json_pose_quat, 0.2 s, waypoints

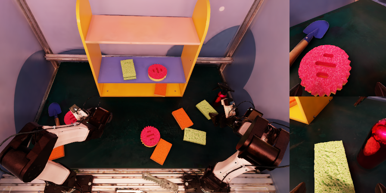R 345 -429 64, 80 29 -53, 36 -93 4, 94. L 299 302 74, 61 63 -48, 74 -67 6, 96. Camera -104 -4 857, 57 -2 -82, 0 -100 3
{"right": {"position": [0.345, -0.429, 0.064], "rotation": [0.072, -0.857, -0.169, -0.481], "gripper": 0.094}, "left": {"position": [0.299, 0.302, 0.074], "rotation": [0.181, -0.780, -0.362, -0.477], "gripper": 0.096}}

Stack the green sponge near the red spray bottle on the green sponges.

{"right": {"position": [0.339, -0.420, 0.059], "rotation": [0.094, -0.858, -0.170, -0.475]}, "left": {"position": [0.290, 0.312, 0.068], "rotation": [0.207, -0.773, -0.360, -0.479]}}
